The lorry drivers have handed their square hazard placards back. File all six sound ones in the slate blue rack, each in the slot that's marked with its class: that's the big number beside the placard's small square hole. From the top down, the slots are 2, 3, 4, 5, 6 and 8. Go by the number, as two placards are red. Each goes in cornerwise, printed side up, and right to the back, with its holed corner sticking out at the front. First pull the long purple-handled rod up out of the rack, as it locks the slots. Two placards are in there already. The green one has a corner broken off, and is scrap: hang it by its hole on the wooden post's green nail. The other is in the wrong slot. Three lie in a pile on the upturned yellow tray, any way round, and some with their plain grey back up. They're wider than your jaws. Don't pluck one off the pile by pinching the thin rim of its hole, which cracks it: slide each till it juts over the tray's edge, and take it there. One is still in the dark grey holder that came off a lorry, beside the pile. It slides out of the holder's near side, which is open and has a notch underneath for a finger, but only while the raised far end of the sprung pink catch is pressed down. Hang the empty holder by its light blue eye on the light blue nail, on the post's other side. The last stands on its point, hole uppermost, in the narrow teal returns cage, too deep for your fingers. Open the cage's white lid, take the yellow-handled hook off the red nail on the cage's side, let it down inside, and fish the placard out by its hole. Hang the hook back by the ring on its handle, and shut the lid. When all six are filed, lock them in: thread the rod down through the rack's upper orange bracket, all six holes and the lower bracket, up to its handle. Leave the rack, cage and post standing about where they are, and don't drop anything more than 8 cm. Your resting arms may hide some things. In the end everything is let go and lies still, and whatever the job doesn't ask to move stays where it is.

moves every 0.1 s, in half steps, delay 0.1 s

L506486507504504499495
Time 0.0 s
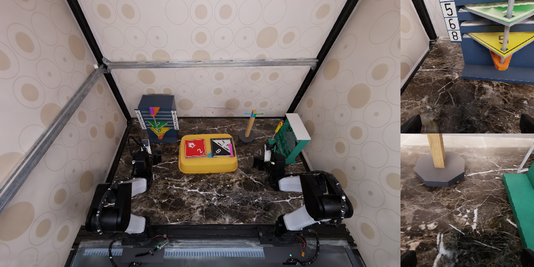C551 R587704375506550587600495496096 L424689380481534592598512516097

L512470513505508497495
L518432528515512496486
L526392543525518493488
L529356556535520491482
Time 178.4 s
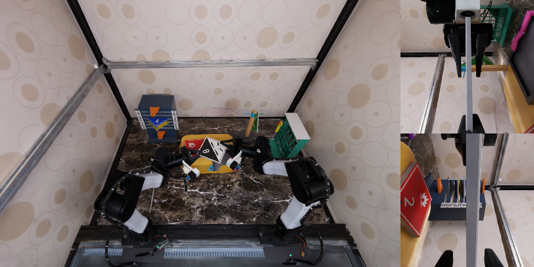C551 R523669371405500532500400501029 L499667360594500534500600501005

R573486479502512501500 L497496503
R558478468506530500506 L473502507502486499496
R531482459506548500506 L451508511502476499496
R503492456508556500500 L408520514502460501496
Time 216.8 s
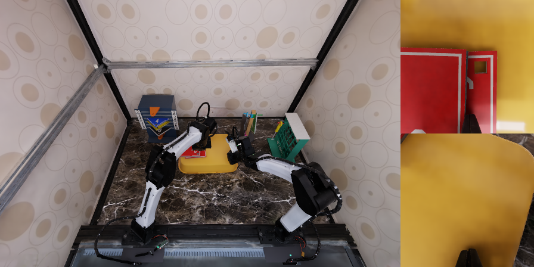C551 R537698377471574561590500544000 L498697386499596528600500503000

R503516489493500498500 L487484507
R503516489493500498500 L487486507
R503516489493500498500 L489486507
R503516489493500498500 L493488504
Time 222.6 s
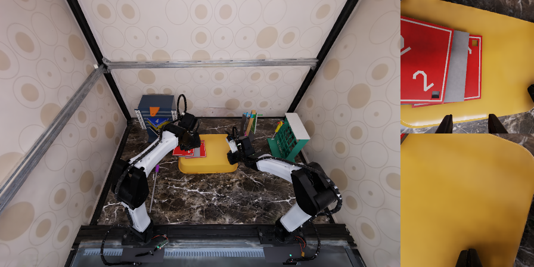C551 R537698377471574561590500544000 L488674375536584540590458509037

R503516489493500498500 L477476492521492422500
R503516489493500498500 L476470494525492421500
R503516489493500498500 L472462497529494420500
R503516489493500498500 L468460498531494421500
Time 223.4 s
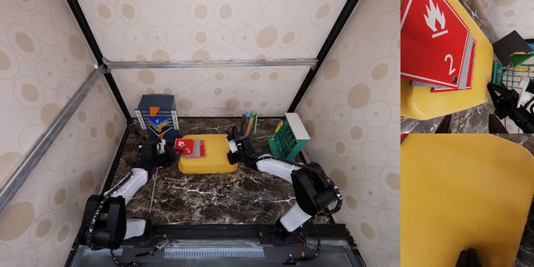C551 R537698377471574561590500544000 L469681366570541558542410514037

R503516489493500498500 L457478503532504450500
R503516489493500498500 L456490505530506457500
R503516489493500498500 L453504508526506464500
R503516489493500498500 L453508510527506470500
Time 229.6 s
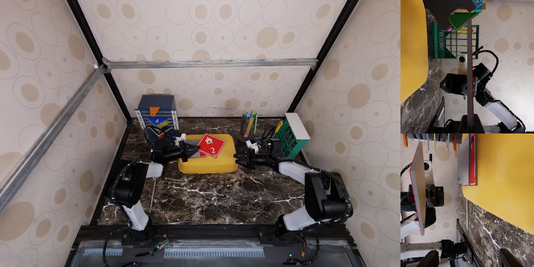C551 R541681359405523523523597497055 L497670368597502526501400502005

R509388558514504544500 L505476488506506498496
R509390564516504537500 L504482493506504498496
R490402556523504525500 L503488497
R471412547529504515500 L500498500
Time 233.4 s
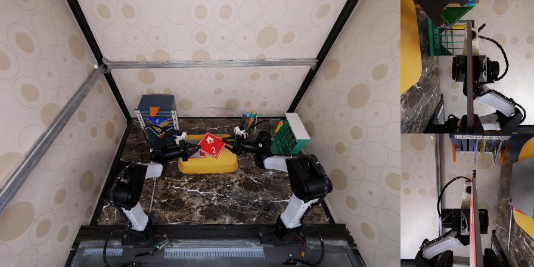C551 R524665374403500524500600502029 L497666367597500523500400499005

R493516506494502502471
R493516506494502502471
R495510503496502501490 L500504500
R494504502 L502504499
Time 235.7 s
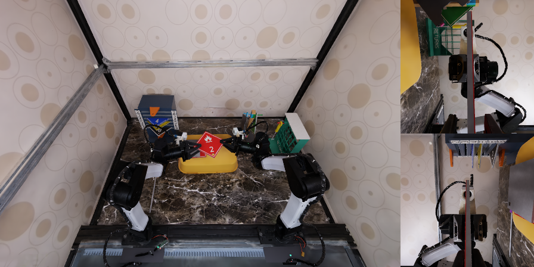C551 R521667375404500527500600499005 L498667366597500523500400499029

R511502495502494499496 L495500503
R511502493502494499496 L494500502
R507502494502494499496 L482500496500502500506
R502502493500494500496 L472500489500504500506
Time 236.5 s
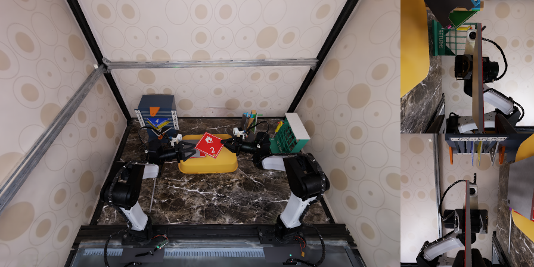C551 R523668374403500525500600499005 L487670366596502529501400503052

R509494502501570502496 L490478447506418498500
R509472496507588502496 L512476445506404498500
R511460489513596503496 L519482454503422497500
R522456498513602503496 L506492476499440498500
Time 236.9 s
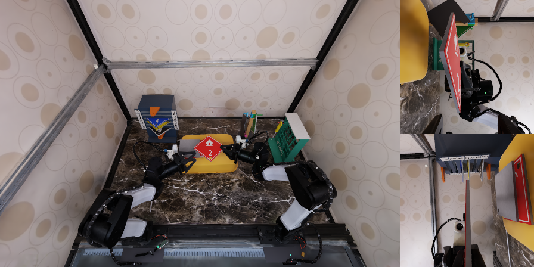C551 R521672368415505553502600494005 L495665349585498553499400498055

R532464504511604503496 L482506511496454499500
R540470502509604504496 L475516521494466502500
R540474496507600502496 L476512519496476501500
R541474489507594504496 L482508511496486501500
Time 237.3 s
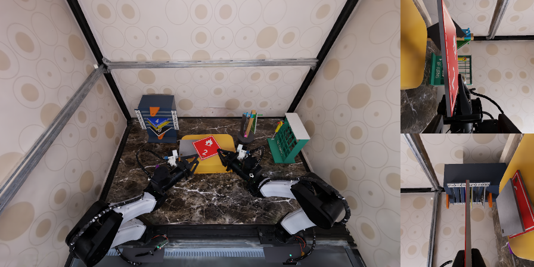C551 R518671364442505582502600496005 L493665350574499567499400499055

R535472491507574504496 L488508503496492501500
R528472497507554504496 L492508500498494501500
R524476506505538505496 L494504500
R520476511505526503496 L496498499
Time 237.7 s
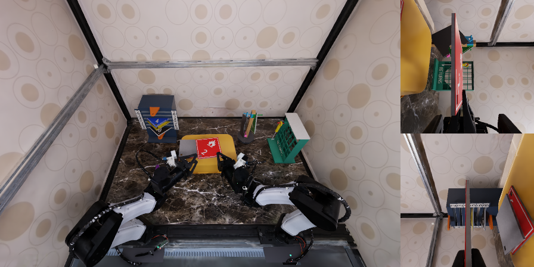C551 R519671361465503594502600497005 L492667351572501569501400500055

R513474509505516505496 L498492499
R505474505505510505496 L499494498
R501476504505508503496
R499476502505506503496
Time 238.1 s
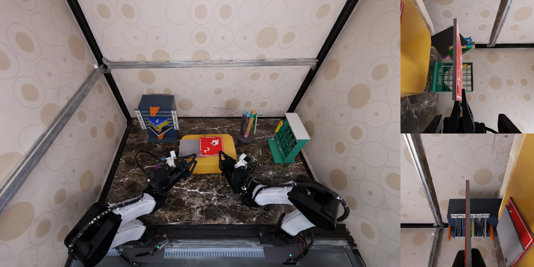C551 R521670361470503595501600498005 L492666351572499570500400499055

R499480502
R501488502
R502494499
R500496500
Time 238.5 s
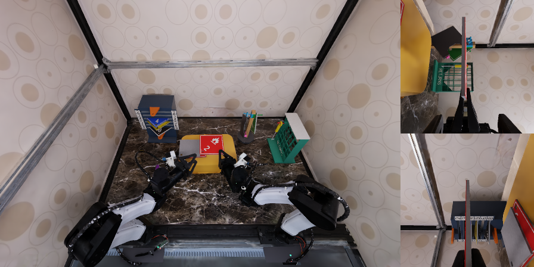C551 R521668362472501596500600499005 L492666351572500570500400499055

R500496500
R499496498
R498496499
hold
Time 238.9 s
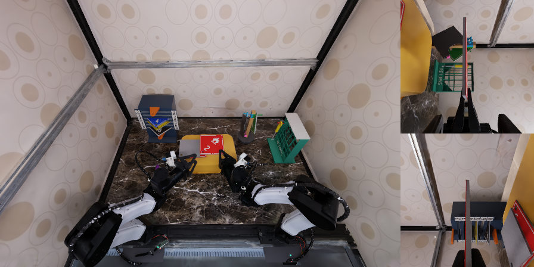C551 R521668362472501596501600499005 L492666351572500570500400500055

hold
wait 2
L506498507
L510494514502500499500
L525496531
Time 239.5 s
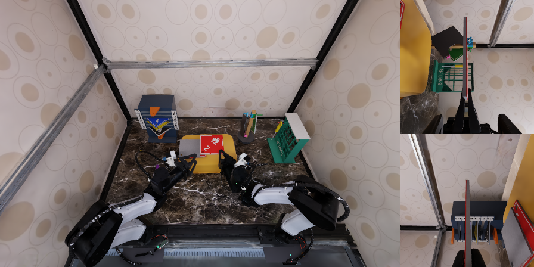C551 R521668362472501596500600499005 L492668351572501570501400501055

L536488542
L542476549507500494491
L541470547509498494491
L538466542509498494476
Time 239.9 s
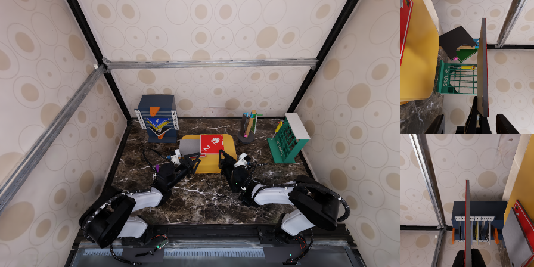C551 R521667362472501596500600500005 L497671357572504569502400503047

L537470538507498494481
L524472527507498494491
L513478517505498497500
L505480511505498497500
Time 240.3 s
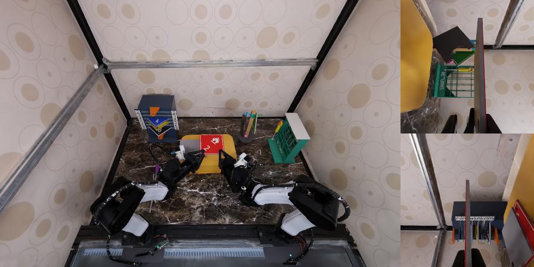C551 R521667362472501596500600500005 L501670361572502569502400501028

L504478509
L504480509505498497472
L504480509503500497472
L504488507501500498490
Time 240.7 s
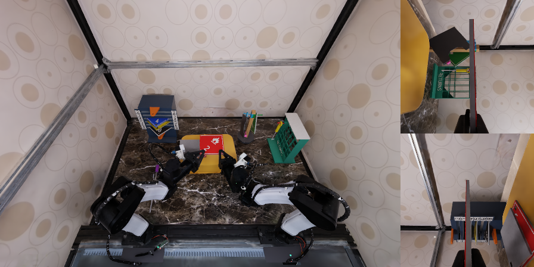C551 R521668362473501596501600499005 L502668362572499569500400499005

L502498506
L502498506
L501498504
hold
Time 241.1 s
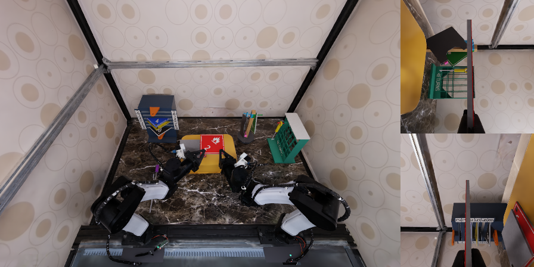C551 R522667362473501596500600500005 L502667362572499569500400499005

hold
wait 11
R498500499500498500526
R498500499500498500526
R500502500498500501518
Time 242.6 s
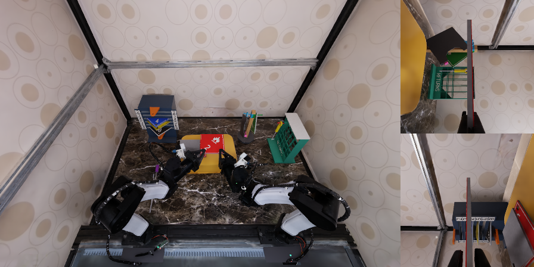C551 R519667361469500595499600500029 L502667363571500570499400500005

R515506509498508499500 L500502494
R519506509497510497500 L500502494
R517508508497508497500 L500502494
R521510492497508495500 L500502494
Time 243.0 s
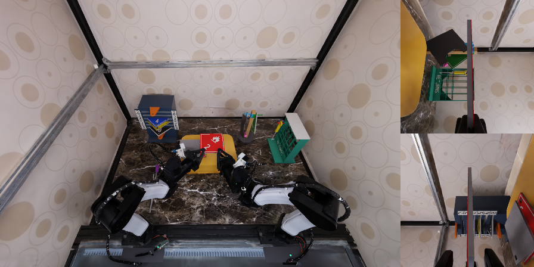C551 R519666360468499595498600500029 L502667363571500570499400500005

R527510476497510495500 L500502494
R530520451496506485500 L500502494
R531538430493500473500 L500502494
R531566454486492438484 L473502499501490502496
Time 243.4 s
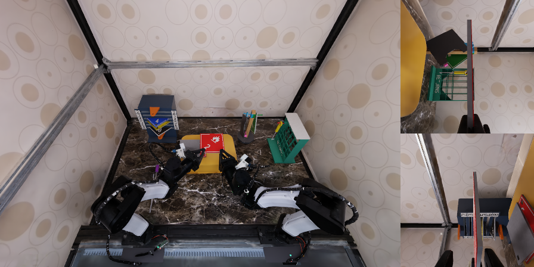C551 R522665355469499595499600500029 L502667363571500570499400500005

R533584491484488407484 L448502506499476502496
R534596518479480388478 L405492507499458502496
R529604523472472377486 L367480514499440502496
R520592520468460378500 L343478517499432502496
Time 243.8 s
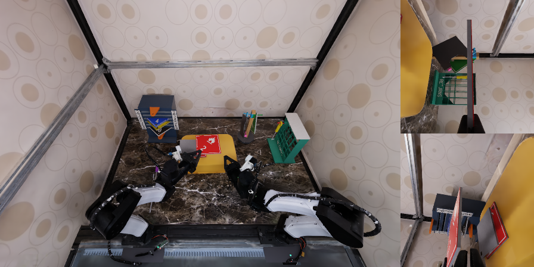C551 R528673356470519593539592494000 L492666362562500579499400500005

R518582512463454382500 L337486516495428505496
R518582506459448385500 L339498516491428506496
R521584501454446388500 L340506511489430507496
R522586498450442395500 L341508509489430505496
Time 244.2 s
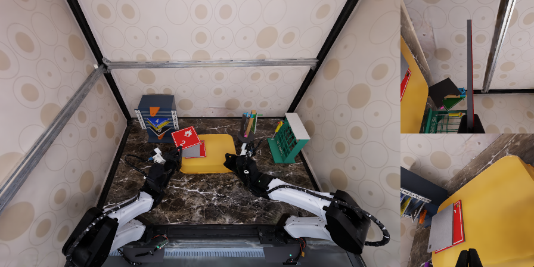C551 R530676362470546583579561495000 L468660364531496595498400497005

R524590496447440400500 L340508507489430505496
R528586495444438411500 L348504505491434504496
R528580495442438420500 L354502503491436504496
R528576495438436431500 L390500500492452502496
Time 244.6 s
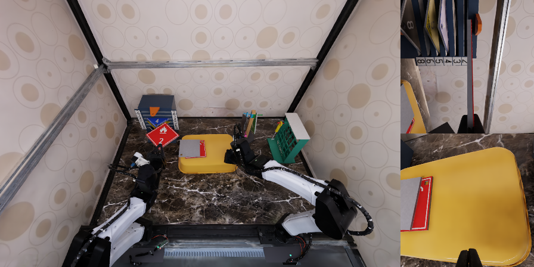C551 R532682368477574563597524508000 L444658365497497600499400497005

R529572492434436439500 L421496500494464502496
R530568496432438448500 L456492499496480501496
R529562499431440452500 L475488500498488501496
R524562496442450461500 L485484500501492502496
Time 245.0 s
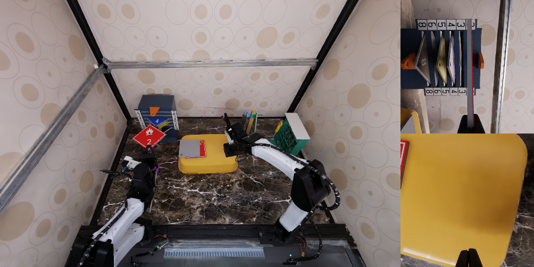C551 R535687376485592537595504530000 L435660365485501599500400501005

R518562491453460471500 L490480501502494501496
R516566475466474480500 L490480501
R512564476479486489500 L492480500
R512564476483492492500 L492482500
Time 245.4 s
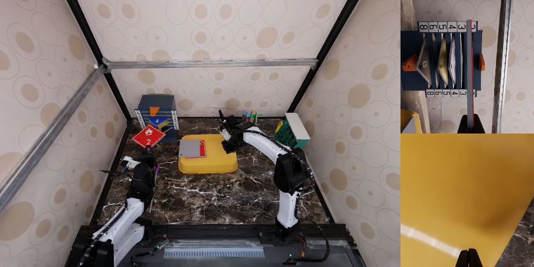C551 R535693378490597523590499543000 L435659365484500599500400500005

R512570476484496494500 L494488500
R509560481486496495500 L496498501
R508550483486498495500
R507540486489498497500
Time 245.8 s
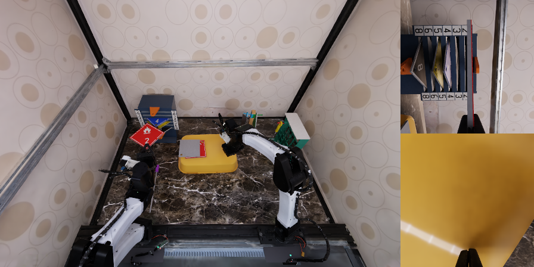C551 R536697377491597521590499544000 L434657365482499598500400499005

R507536486489498497500
R509536485489498497500
R508536483489498497500
R509532485489498497500
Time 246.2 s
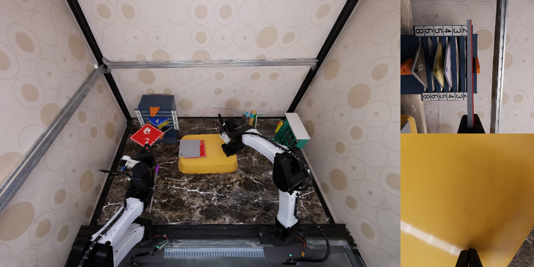C551 R536699376491598519590499544000 L434657365482499598501400499005

R506522490491500498500
R504520491493500496500
R504520491493500496500
R504520491493500496500
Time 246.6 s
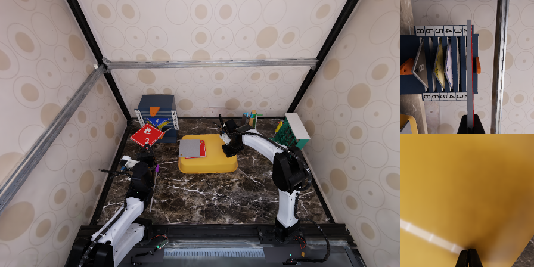C551 R536699376491598519590500545000 L434658365482500598501400500005

R504520491493500496500
R506520490493500496500
R504520491493500496500
R504520491493500496500
R504520491493500496500
R506520490493500496500
R506520490493500496500
R504520491493500496500 L497494513502496499496
R504520491493500496500 L497488528504492499496
R506520490493500496500 L496484555506488498496
R506520490493500496500 L497484573508484498496
R504520491493500496500 L498484579508484498496
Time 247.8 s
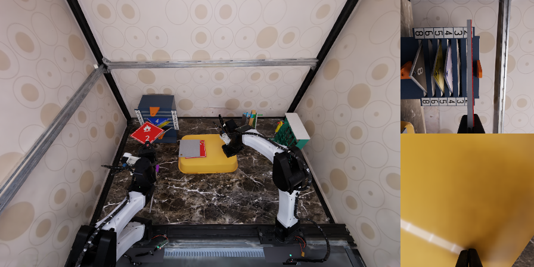C551 R536699376491598519590500545000 L434659374477502597501400502005

R506520490493500496500 L499484575508486498496
R504520491493500496500 L499474558510490497496
R506520490493500496500 L500480548508494498496
R504520491493500496500 L500488525505498497496
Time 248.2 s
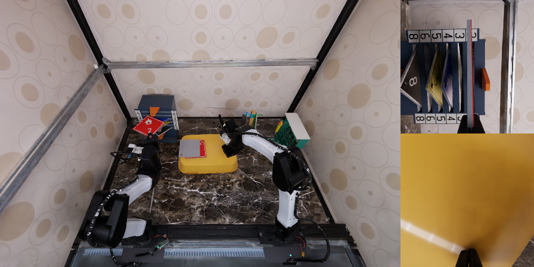C551 R536699376491598519590500545000 L434658385472501596501400502005

R504520491493500496500 L501494510
R506520490493500496500
R506520490493500496500
R506520490493500496500
R504520491493500496500
R504520491493500496500
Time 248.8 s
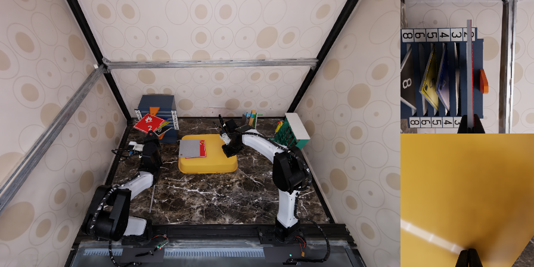C551 R536699376491598519590500545000 L434658387472501596501400501005

R504520491493500496500
R504520491493500496500
R506520490493500496500
R506520490493500496500
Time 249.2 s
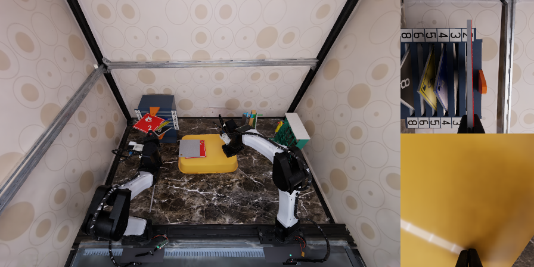C551 R536699376491598519590500545000 L434657387472500596500400500005

R504520491493500496500
R504520491493500496500
R506520490493500496500 L520502505501514502496
R506520490493500496500 L540502510501526502496
R506520490493500496500 L551502511501532502496
R506520490493500496500 L554504510499536502496
R506520490493500496500 L541504508499526502496
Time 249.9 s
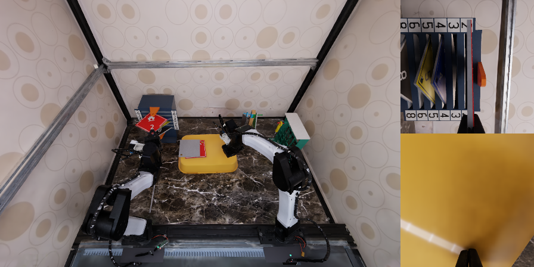C551 R536699376491598519590500545000 L438657388481499598500400499005

R504520491493500496500 L530504504499518502496
R504520491493500496500 L519504503499512502496
R504520491493500496500 L515504502499510502496
R506520490493500496500 L511502501499508502496
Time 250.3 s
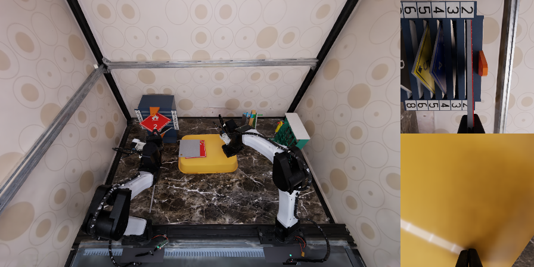C551 R536699376491598519590500545000 L440657388486500599500400500005

R506520490493500496500 L511504501499508502496
R506520490493500496500 L509504502
R506520490493500496500 L506502500
R506520490493500496500
